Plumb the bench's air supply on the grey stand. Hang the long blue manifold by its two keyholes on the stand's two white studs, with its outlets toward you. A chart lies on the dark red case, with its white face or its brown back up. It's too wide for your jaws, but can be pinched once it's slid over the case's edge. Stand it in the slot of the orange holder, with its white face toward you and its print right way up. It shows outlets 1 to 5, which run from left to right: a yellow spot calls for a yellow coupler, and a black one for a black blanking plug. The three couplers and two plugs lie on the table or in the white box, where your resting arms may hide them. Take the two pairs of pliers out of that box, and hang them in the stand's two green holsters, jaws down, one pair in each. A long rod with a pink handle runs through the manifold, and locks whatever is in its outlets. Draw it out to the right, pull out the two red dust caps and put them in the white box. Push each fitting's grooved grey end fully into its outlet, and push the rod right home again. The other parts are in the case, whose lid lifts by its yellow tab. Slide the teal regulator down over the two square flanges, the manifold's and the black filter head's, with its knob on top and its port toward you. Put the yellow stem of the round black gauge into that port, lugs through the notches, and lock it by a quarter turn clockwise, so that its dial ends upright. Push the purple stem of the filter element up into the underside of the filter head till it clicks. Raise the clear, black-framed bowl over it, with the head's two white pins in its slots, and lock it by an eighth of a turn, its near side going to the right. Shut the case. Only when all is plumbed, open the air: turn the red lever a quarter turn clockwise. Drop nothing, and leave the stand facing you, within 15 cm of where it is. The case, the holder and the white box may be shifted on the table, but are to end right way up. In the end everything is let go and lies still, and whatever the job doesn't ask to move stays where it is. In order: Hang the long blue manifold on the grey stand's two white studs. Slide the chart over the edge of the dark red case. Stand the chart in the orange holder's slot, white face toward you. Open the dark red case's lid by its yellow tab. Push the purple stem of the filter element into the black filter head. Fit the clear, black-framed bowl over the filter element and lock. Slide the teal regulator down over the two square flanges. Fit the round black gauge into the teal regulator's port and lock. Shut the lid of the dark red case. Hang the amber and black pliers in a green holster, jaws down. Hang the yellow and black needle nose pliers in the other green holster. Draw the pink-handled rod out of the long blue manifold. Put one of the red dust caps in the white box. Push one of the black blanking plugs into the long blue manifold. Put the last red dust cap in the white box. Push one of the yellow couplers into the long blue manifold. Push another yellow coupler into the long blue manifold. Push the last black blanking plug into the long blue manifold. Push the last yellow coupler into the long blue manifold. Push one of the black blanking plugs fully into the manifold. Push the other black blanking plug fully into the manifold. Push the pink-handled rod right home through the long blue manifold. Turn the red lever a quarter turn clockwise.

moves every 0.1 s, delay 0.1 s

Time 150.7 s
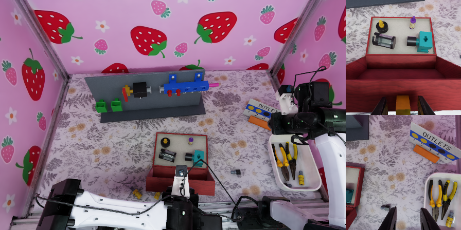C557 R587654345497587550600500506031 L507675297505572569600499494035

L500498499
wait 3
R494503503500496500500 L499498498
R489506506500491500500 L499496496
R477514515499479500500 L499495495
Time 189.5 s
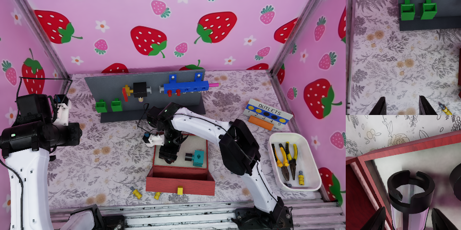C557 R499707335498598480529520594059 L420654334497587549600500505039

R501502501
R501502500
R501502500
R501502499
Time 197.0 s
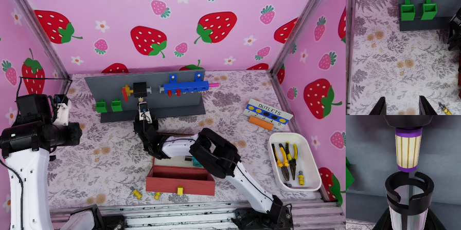C557 R466700387475523594597505525041 L420654334497587549600500505039

R497504507499496500490
R498505506498497499490
R498505506498497499490
R497502505499497500490
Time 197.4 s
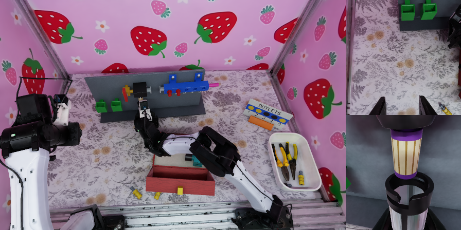C557 R466701390473524593596505526041 L420654334497587549600500505039

R497501503499497500490
R497503501
R497503500
R497502499
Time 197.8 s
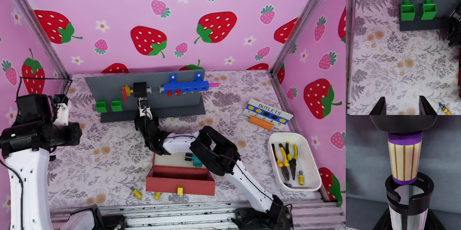C557 R466701391472524593596505527041 L420654334497587549600500505039

R498502499
R498501499
R498501499
hold
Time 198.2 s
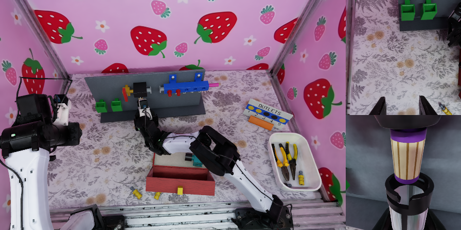C557 R466701391471524593596505528041 L420654334497587549600500505039

hold
hold
hold
hold
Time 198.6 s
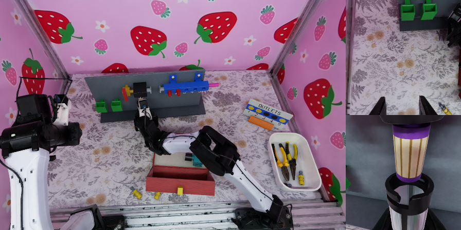C557 R465702390471525592596505529041 L420654334497587549600500505039

hold
R500498501
R500497501502500500490
R500494502505500500490
R500492503507499500490
R500488504509499501490
R500487504510499502490
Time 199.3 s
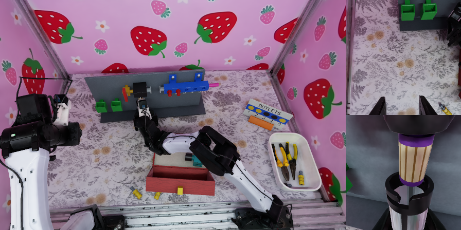C557 R465700391470521593595503530041 L420654334497587549600500505039

R501487504511499502490
R502488504511500502490
R503489503511500502490
R503490503510500502490
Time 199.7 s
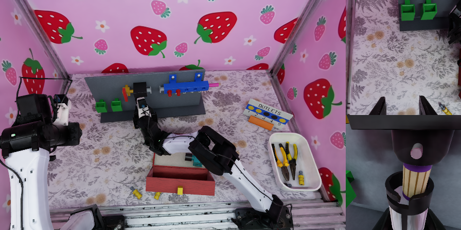C557 R464696393469512594595501531041 L420654334497587549600500505039

R504492502508500501490
R504494501507500501490
R503496500505500501490
R503500499503500501490
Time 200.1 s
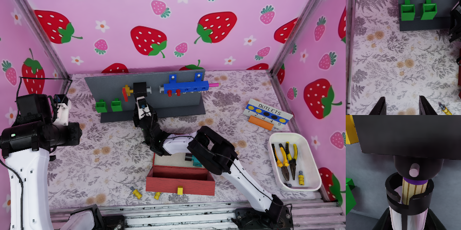C557 R464693393469506595595500531041 L420654334497587549600500505039

R503502499
R503503499
R503504499
R503504499
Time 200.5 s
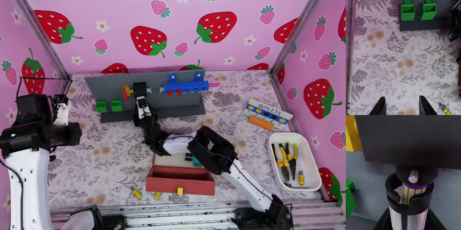C557 R464692393469504595595500531041 L420654334497587549600500505039

R503505499
R502504499
R501502500
hold
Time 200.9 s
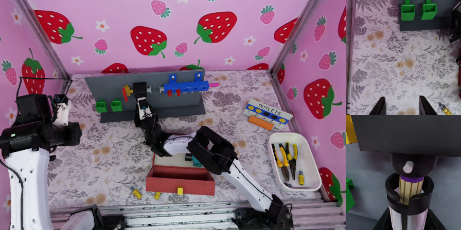C557 R465694393469504595595500531041 L420654334497587549600500505039

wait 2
R501496500500501500490
R502492500
R502492500
R502492500
R501491500
R501491500
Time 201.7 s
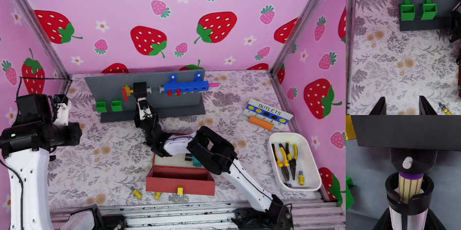C557 R465694393469504595595500531041 L420654334497587549600500505039

R501490500
R501490500
R501491500
R501490501
R500490500
R500490500
R500490500
R500492500
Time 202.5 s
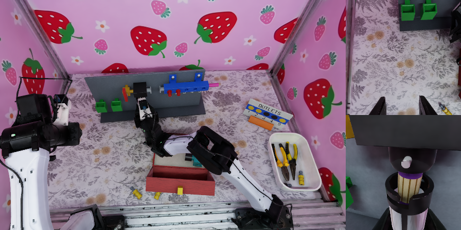C557 R466693393470505595595499530041 L420654334497587549600500505039

R500495500
hold
hold
hold
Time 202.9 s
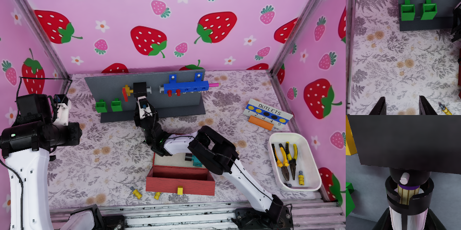C557 R466692393470504595595500530041 L420654334497587549600500505039

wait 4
R500498500
R500495500500501500490
R500494500
R500494500
R500493500
R499493500
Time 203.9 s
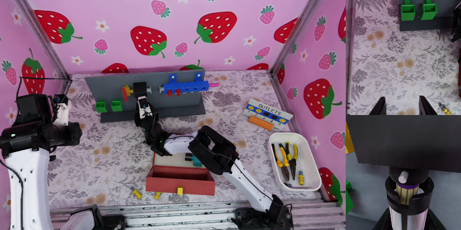C557 R466692393471505595596499530041 L420654334497587549600500505039

R499494500
R499494500
R499495500
R499495500
R500497500
R500498500
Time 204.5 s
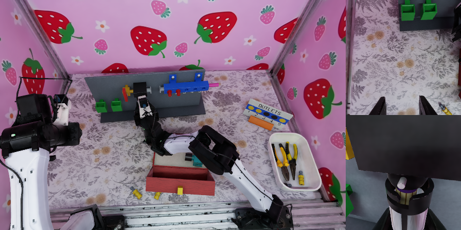C557 R466691393471504596596500529041 L420654334497587549600500505039

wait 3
R499498500
R499498500
R499495500
R500493500499500500490
R499490500
R499489499
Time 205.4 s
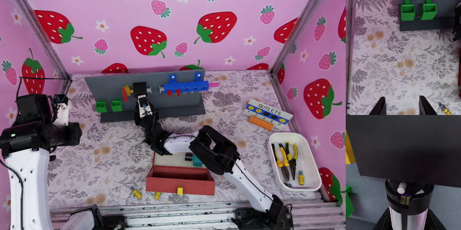C557 R466689393471505596596499529041 L420654334497587549600500505039

R499489499
R499487500500500501490
R500487501
R500486500
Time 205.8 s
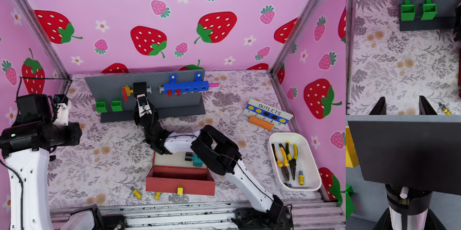C557 R466689393471508595596497529041 L420654334497587549600500505039

R499486500
R499486500502500503490
R499486501502500503490
R499486501502500504490
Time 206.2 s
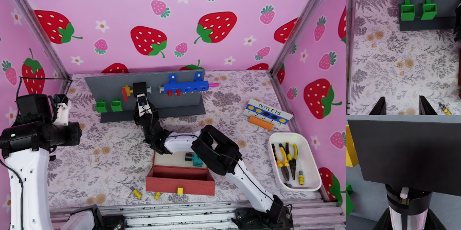C557 R466689393471508595596496529041 L420654334497587549600500505039

R499486501502500504490
R498486501502500504490
R498487500502500504490
R498487501502500504490
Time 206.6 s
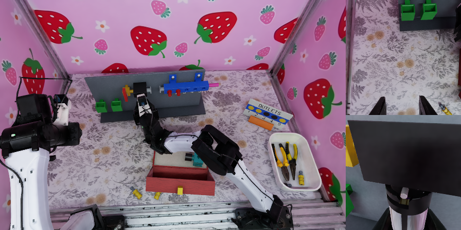C557 R466688393471508595596497529041 L420654334497587549600500505039

R499492501502500503490
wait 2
R499500501501498501490
R500500502501496501490
R499500501501491501490
R498500499501485501490
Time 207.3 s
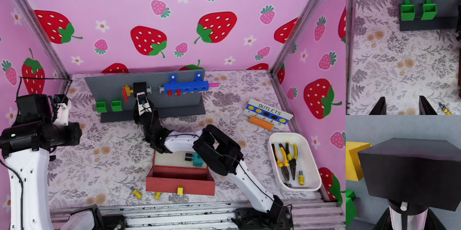C557 R466686393470507595595498530041 L420654334497587549600500505039

R499500499501480500490
R499500498500477499490
R499500498501476498490
R499500498501476498490
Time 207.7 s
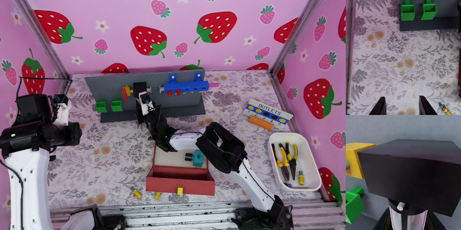C557 R466686393455505589589500545041 L420654334497587549600500505039

R499500498501475497490
R499501498501475497490
R499501497501474497490
R499501497501474497490
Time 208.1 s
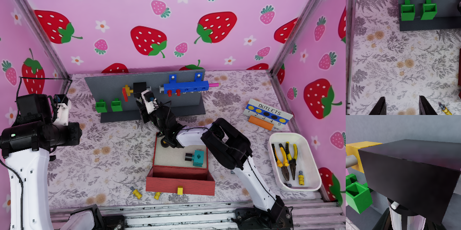C557 R465686393435505576576500565040 L420654334497587549600500505039

R499501497501474497490
R500501497501474497490
R499501496501476497490
R498501496501477498490
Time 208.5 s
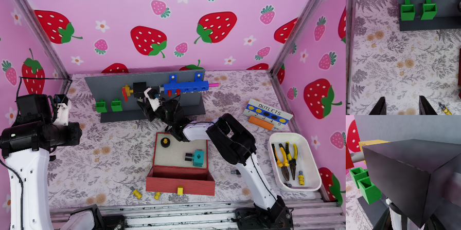C557 R466686393419506558558500581040 L420654334497587549600500505039

R498501496501481498490
R498500497502485499490
R498500498502490500490
R499500499503493500490
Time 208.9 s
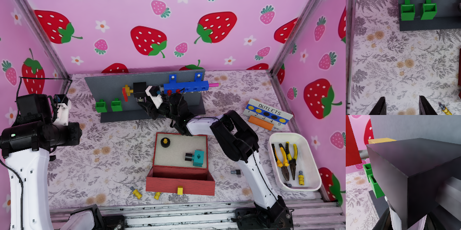C557 R466686393412508547547501588040 L420654334497587549600500505039

R499500499503495501490
R499500499503496501490
R499500499503496501490
R499500499503497501490
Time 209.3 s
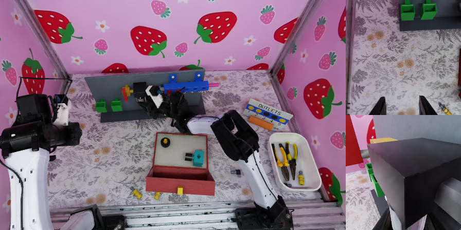C557 R466686393411508544545501589040 L420654334497587549600500505039

R499500499503498501490
R499500499503498501490
hold
hold
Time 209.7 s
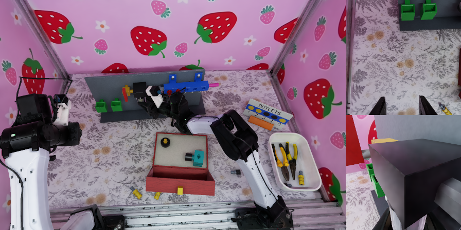C557 R465686393411506544544500590040 L420654334497587549600500505039

hold
hold
hold
R499500499501499499516
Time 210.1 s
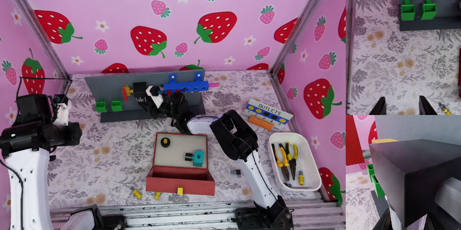C557 R465686393410506544544500590040 L420654334497587549600500505039

R499500499500499499516
R499500499500499499515
R501515500494503497500
R503523501491505495500
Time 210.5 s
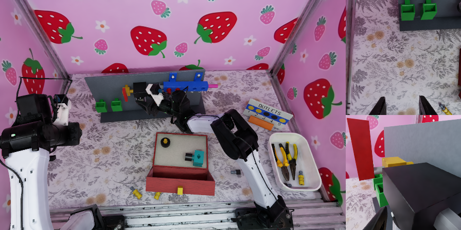C557 R465680392408499539539494592055 L420654334497587549600500505039

R503522501491505495500
R503522501491504495500
R504520502492504495500
R503516501493503497500
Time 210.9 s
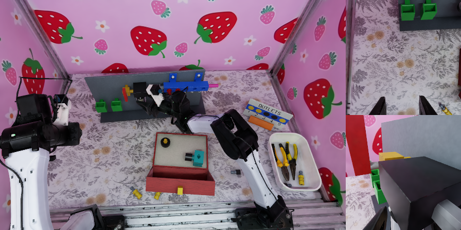C557 R466683393409502542542495591055 L420654334497587549600500505039

R501509500495501498500
R500504499
R499502499
hold
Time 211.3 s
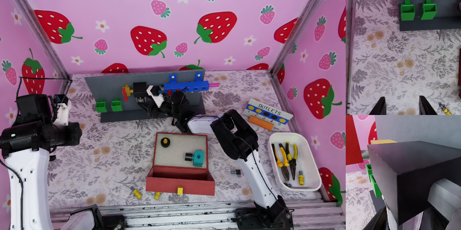C557 R466686393410506544544498590055 L420654334497587549600500505039

R499499499
R499498499
R499497499
R499497499
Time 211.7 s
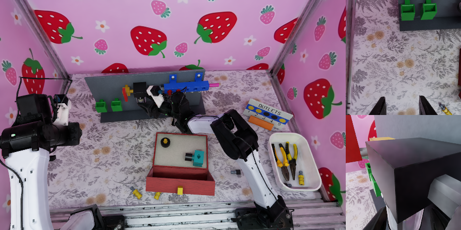C557 R466686393410507544544499590055 L420654334497587549600500505039

R499497499
R500497500
R499497500
R502497497501501500500
R504497496
R511497490501504500500
R516496486501507501500
R520493483502509502500
R521488483504511503500
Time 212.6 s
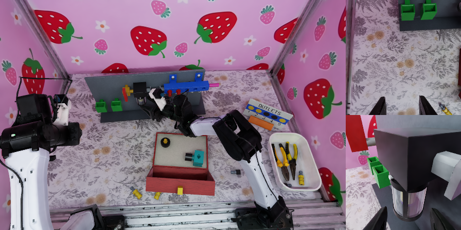C557 R471688389412510547547500588055 L420654334497587549600500505039

R524487479503510499500
R526487476502510496500
R524488473499506490500
R521492471497503484500
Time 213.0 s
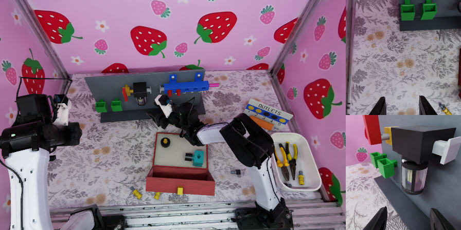C557 R479685380416513553553499585055 L420654334497587549600500505039

R518502469494499477500
R518514466491497473500
R519525465488496469500
R520533463486496468500
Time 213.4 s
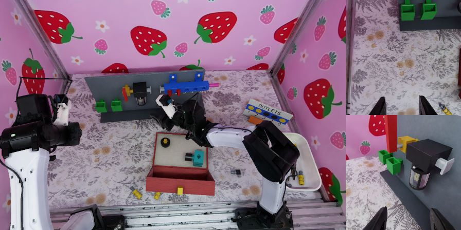C557 R483678372419529551551493586055 L420654334497587549600500505039

R521534464485495467500
R520528466486495467500
R520520469488494468500
R521516469488494468500
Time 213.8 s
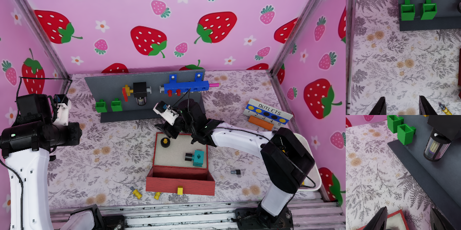C557 R488683362429557542545491589055 L420654334497587549600500505039

R524517468487494467500
R526517468487493466500
R529518467486493465500
R530522467485493463500
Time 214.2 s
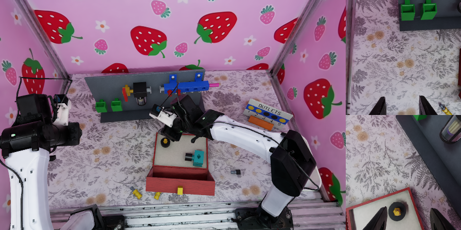C557 R492681355444577532537488592055 L420654334497587549600500505039

R532528466483492461500
R535533465481492459500
R540532463480492457496
R543527462480492456500
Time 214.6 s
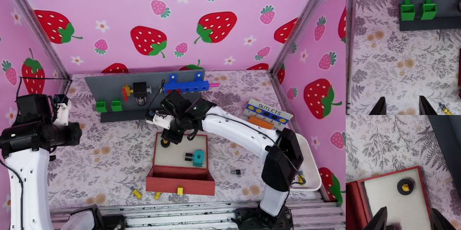C557 R495682349465591521528489595055 L420654334497587549600500505039

R551525460481491456500
R559524458481491456500
R558531465484493464500
R550535475487494472500
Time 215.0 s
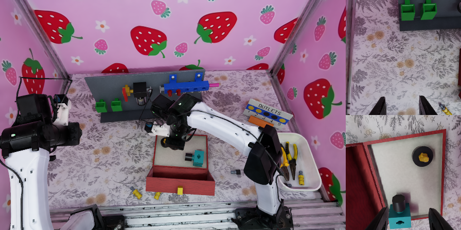C557 R507687339501600504519496598052 L420654334497587549600500505039

R536533484491496481500
R526529489493497486500
R516520493495497491500
R511515496496497493500
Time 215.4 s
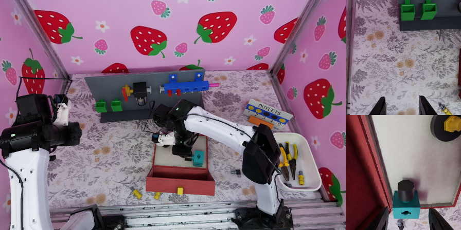C557 R513694336511599500516498599052 L420654334497587549600500505039

R510512496497498494500
R510511496497498494500
R510511496496498493500
R510509496496498494500
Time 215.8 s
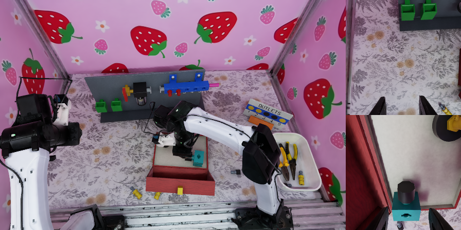C557 R513694336511599500516498599052 L420654334497587549600500505039

R509509496497498494500
R508508496497499495500
R507506496497499495500
R505504497498500497500
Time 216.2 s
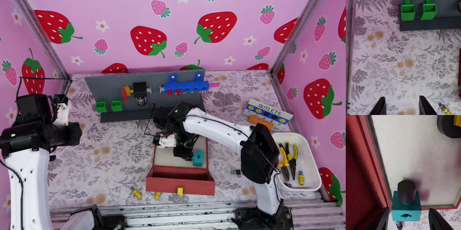C557 R514696335514599499514499599052 L420654334497587549600500505039

R503501498
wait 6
R499498501
R499498501
R499498501
R501507501
R503515501
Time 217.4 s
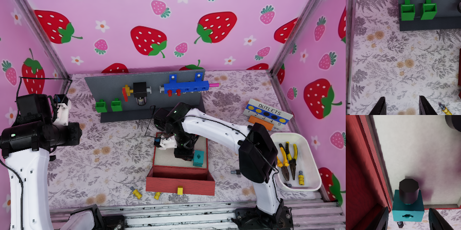C557 R516697335517598497514501599052 L420654334497587549600500505039

R502516501
R499515503
R495512506502500503500
R496512505502500503500
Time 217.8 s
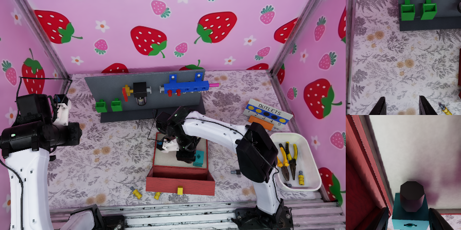C557 R518703333520598495515502599052 L420654334497587549600500505039

R496510505502499503500
R496511504502499503500
R496510504502499503500
R496510504502499503500
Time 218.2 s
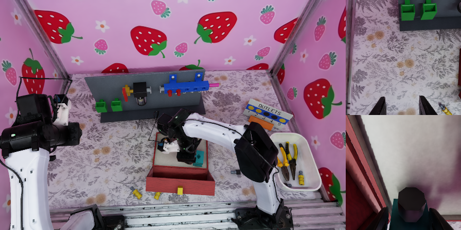C557 R519706334519598495515502599052 L420654334497587549600500505039

R496510504502499503500
R496509504502499502500
R495506504502499502500
R495503504502499502500
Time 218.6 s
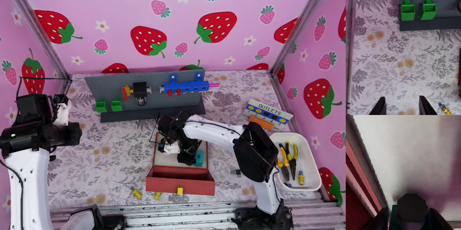C557 R519708334519598496515501599052 L420654334497587549600500505039

R496503503
R496503503
R497503503
R497502502
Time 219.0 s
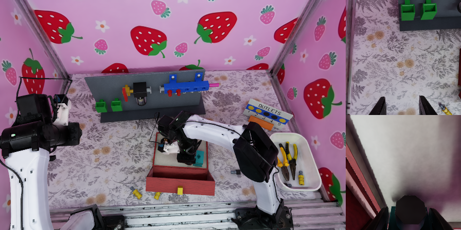C557 R519708334518598497515501599052 L420654334497587549600500505039

R497502502
R498502501
hold
hold
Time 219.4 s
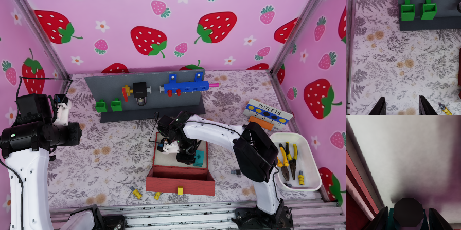C557 R518709335517599498515500599052 L420654334497587549600500505039

hold
hold
hold
R501500500499500500460
R500500500499500500460
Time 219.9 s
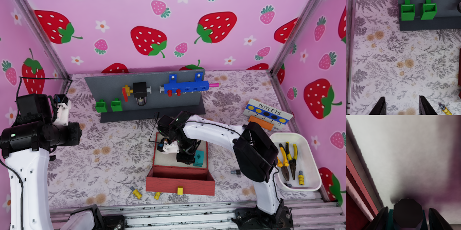C557 R518709335517599498515500599033 L420654334497587549600500505039

R500500499499500500467
R500500499499500500471
R500500500500500500471
R500500500500500500471
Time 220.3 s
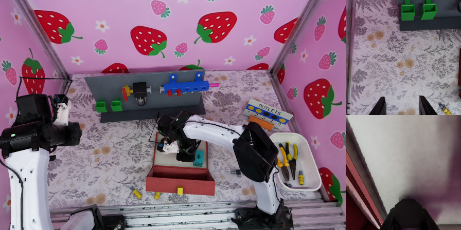C557 R518709335517599498514500599030 L420654334497587549600500505039

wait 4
R501495500
R500491500
R500478500
R500465500
R497451502502501501490
R495443501504501502490
R487439507513505506490
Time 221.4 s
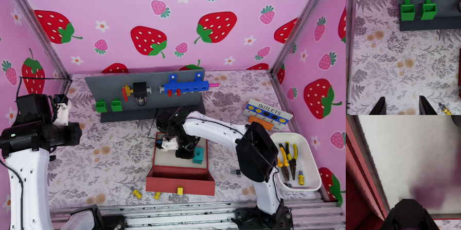C557 R516701336516599498514500599030 L420654334497587549600500505039

R479436514521510510490
R469437525530514516490
R461438536535517520490
R459441548537520524490
